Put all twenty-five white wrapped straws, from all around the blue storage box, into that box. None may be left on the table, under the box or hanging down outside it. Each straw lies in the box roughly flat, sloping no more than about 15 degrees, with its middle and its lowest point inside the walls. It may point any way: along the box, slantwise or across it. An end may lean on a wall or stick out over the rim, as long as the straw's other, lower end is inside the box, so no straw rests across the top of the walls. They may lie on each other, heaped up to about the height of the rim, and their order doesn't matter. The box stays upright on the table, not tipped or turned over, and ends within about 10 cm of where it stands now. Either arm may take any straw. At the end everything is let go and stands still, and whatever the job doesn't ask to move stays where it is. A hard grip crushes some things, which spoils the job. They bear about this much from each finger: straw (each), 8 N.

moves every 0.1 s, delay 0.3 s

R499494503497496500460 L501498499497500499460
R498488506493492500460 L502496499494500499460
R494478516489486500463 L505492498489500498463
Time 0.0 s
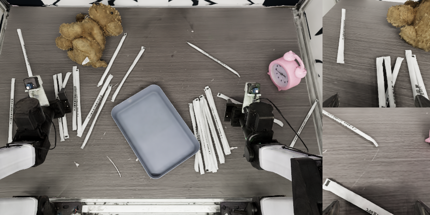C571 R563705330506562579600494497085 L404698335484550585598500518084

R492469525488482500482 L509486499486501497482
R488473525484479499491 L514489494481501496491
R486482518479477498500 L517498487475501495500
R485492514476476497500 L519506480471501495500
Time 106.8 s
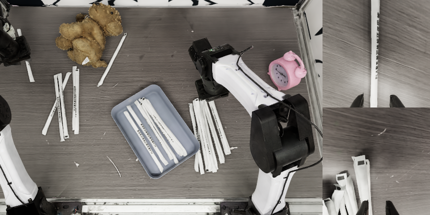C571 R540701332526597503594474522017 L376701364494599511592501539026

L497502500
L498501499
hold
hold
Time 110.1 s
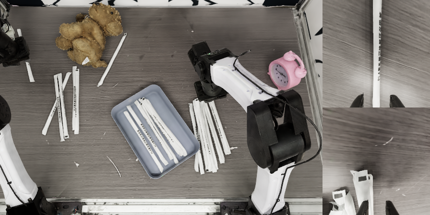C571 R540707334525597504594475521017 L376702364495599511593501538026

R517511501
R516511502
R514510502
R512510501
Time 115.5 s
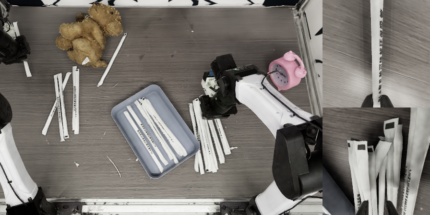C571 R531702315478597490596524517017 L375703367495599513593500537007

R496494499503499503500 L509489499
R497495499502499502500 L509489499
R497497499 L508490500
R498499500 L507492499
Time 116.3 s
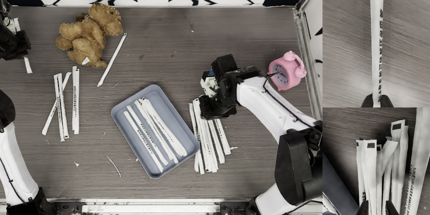C571 R530700315475597493595526518017 L378698368495599512593500537007

L504497500
L504497500
L502497500
L500497500
L499498500
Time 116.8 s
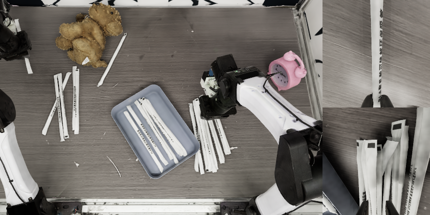C571 R530700315475597493595526518017 L379698367496599511593500537007

L499498500
hold
hold
hold
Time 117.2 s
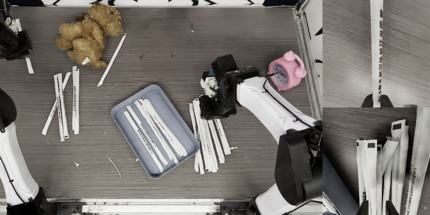C571 R530700315475597493595526518017 L380698367496599511593500538007

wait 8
R501500500501500500510 L505492497
R501499500501500499510 L510486493
R503499500501500498506 L521480485500499501500
R504498500 L530472481
R504498500501500497500 L528470485503499501500
R504498500501500497500 L528470487505498502500
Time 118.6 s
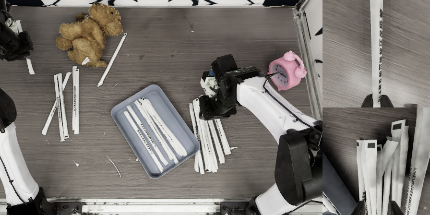C571 R530700315475597493595526518027 L382698365497600509593500538007

R505497500501499496500 L527476484504496501500
R505497500501499496500 L530480477502496501500
R504496500501499497500 L523483485502497501500
R504496499501499497500 L524482485503497502500
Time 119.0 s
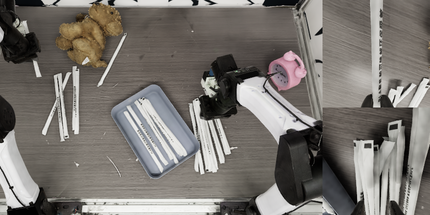C571 R531701315477597493595524518027 L391691360496599510593500538007

R505496500501499496500 L525483483502496502500
R505495500501499496500 L530483475501496502500
R504495499501499497500 L524483482502497501500
R504495500501499497500 L524483482502496501500
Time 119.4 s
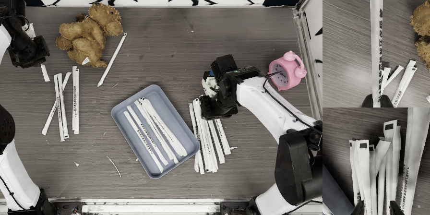C571 R532701315480598494596521519027 L401687353496599510592500540007

R504495500502499496500 L524485480502496501500
R505494500502499496500 L529486474500496501500
R504494500501499497500 L524487480501497501500
R505494500501499497489 L525486480501496501500
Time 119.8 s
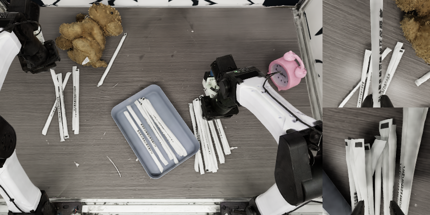C571 R533701315482598494596519519027 L410683348496599511592499540007

R505493500502499496489 L525488476500495502500
R506493500502499496494 L529488471499495502500
R505493500502499497500 L523489476499496502500
R505493500502499497500 L522489476500496501500
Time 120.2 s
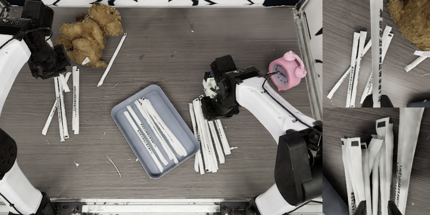C571 R534701315484599494597517520020 L419679342496599512591499542007

R505493500502499497500 L522490474499495502500
R505493500502499496500 L527490470499495502500
R504493500502499497500 L522490476499496502500
R504493500502499496500 L522491475499496502500
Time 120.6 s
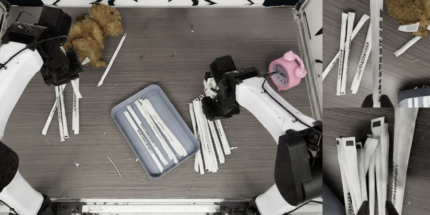C571 R535701315487599495597514520017 L429676336496599512590499543007

R505492500502499496500 L521492473499495502500
R506492500502499496500 L525492470499495502500
R505492500502499497500 L520492474499496502500
R505492500502499497500 L520493475499495502500
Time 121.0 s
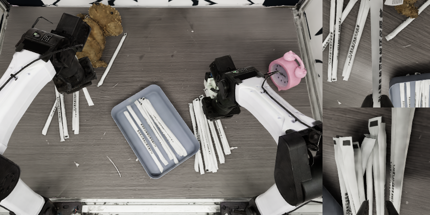C571 R536702315489599495597512521017 L439674329496599512590499544007

R505492500502499497500 L520494474499494503500
R505492500502499496500 L525494471499494503500
R505492500502499497500 L520494476500496502500
R505492500502499497500 L519494476500495502500
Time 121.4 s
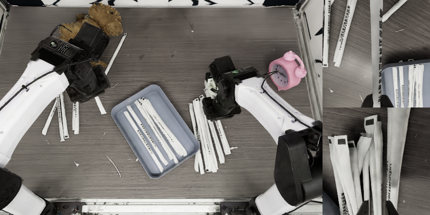C571 R537702315492600495597509522017 L449672322495599511589499546007

R505492500503499496500 L520494476501494502500
R506492500503499496500 L525494473501494502500
R505492500502499497500 L520494478501496502500
R506493500502500497500 L520497480501495502500
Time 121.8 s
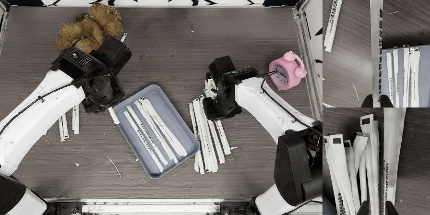C571 R538702315494600495597507522017 L458672315495599510588500547007

R506493499502500496500 L521500480501494502500
R507494499502500496500 L526504477500494503500
R506494499502500496500 L521505481500496503500
R508495499 L519513483499495504500
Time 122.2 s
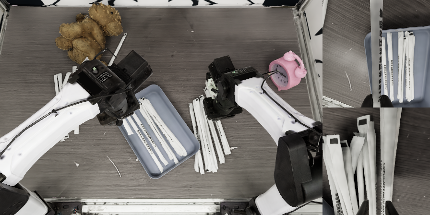C571 R538702315496600497597505523017 L467671308495599511588499548007

R509496498 L519519484499495504500
R510497498 L524525482500495504500
R509497498 L519521485500496503500
R508497498 L515528488500496503500
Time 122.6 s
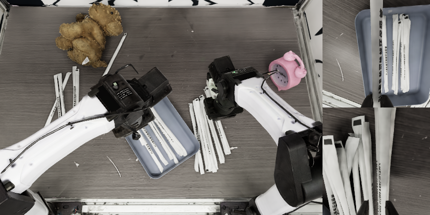C571 R539702316498600497597502523017 L476673301495599511587498550007

R507496498 L512534490500495503500
R505496498 L514543489500495504500
R505496498 L511536491500497504500
R505496498 L509537493501497503500
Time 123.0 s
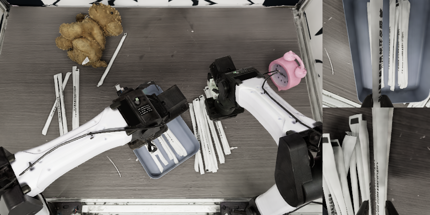C571 R540702315499600497597502524017 L484679295495599511585498552007

R504497499 L505540497501497502500
R503498499 L503543497501497502500
R502500499 L503546497501498503500
L503544499
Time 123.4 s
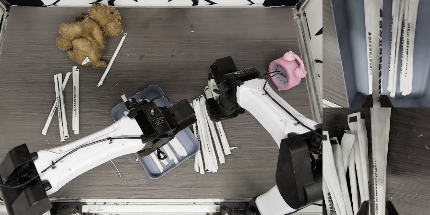C571 R541701315499600498597501524017 L488688292494599510584500554007

L502534500
L500526501
L498517501501500502521
L496513500501500502521
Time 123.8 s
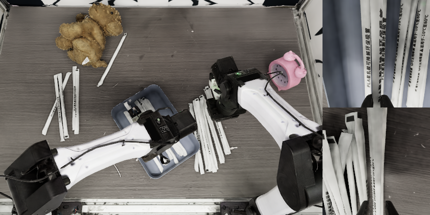C571 R541701315500600499597500524017 L489701291493599510583501555007

L491504502501503504511
L487496504501506505500
L478489515503511506500
L470483523504516507500
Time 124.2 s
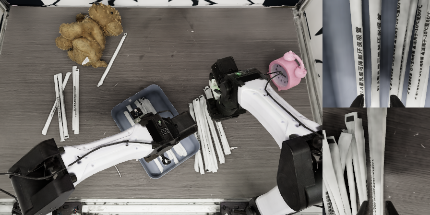C571 R541701315500600499597500524017 L490704292495599511583498556027

L471483522504514506500
L467484525504516506500
L465488526504518506500
L462490529504520507500
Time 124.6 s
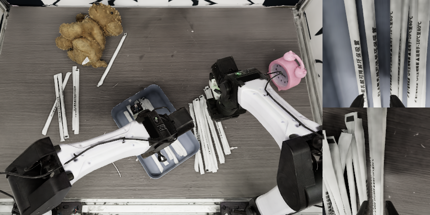C571 R541701315500600499597500524017 L487701297495599514588498547027

L461490534506520506500
L464490535507522505500
L466492534507523504500
L467493536507523503500
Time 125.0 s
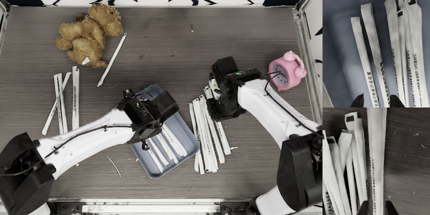C571 R541701315500600499597500524017 L479699304494598517593499536027

L468494537508523503500
L470495536508523503500
L471495535508524502500
L472496536507524501500
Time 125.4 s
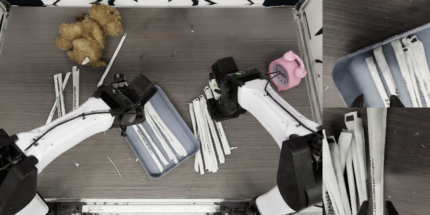C571 R542701315500600499597500524017 L467697317496597524599499517027

L473496535507524500500
L475497535507524499500
L476498534507525499500
L479499532507523499500
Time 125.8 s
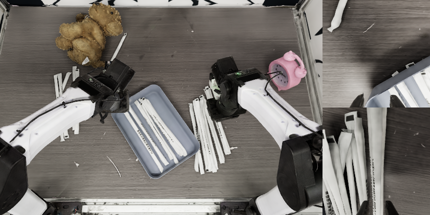C571 R542701315500600499597500524017 L457697326499596528600501502027

L487500524506519499500
L491504519505517499500
L494508516503515499500
L493511515502513499500
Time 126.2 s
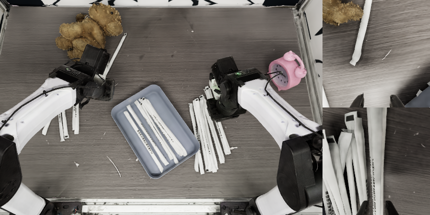C571 R542701315500600499597500524017 L448696337504594533599501485027

L491513514501510499500
L494511512501508499500
L497508511502508499500
L498506511502507499500
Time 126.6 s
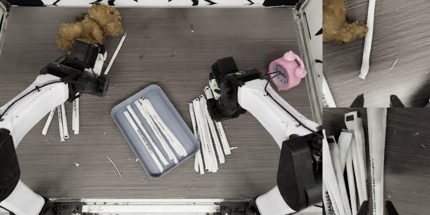C571 R542701315500600499597500524017 L444697342509593535596501473027

L497506511502506499500
L496506512502506498500
L497505512502505498500
L499503510502504498500
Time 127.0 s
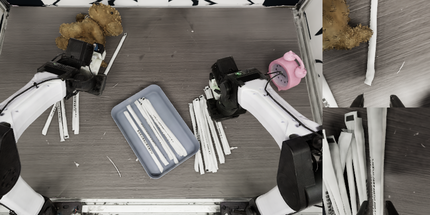C571 R542701315500600499597500524017 L442699344511593535595501468027

L501502508502504499500
L503500508502503499500
L502500508502502498500
L502501507
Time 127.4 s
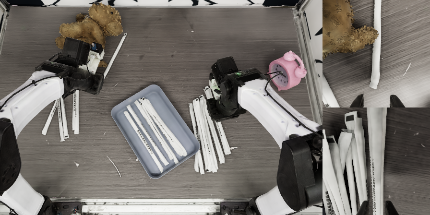C571 R542701315500600499597500524017 L441700345512593535594501466027

L502501507
L501501506
L501500504
L501499502
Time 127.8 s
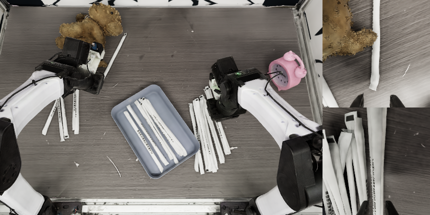C571 R542701315500600499597500524017 L441700345513593535594500465027

hold
hold
hold
hold
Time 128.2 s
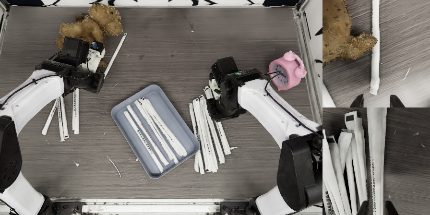C571 R542701315500600499597500524017 L442700347514592536593500464027

L500502502500501501500
L500504504
L500506505500502501500
L499509503
L499509502499502500500
L499510502500503500500
L500511501
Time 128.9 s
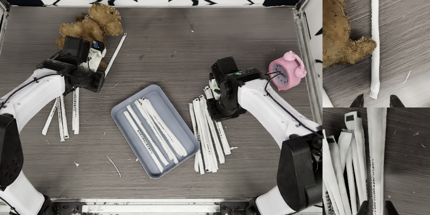C571 R542701315500600499597500524017 L442702348514592536593500462027

L500511501500503500500
L500509499
L500511499
L500512499
